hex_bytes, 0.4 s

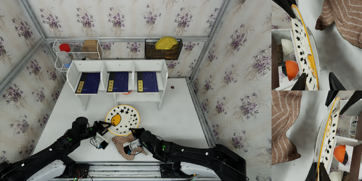R -17 748 328, -60 42 68, -30 -91 29, 4. L -165 753 352, 76 45 47, -38 89 -24, 37. Camera 864, 0 76 65, 100 0 0

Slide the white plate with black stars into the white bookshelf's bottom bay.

800800800800800800FFF7FE8017FB8128167FCFFF
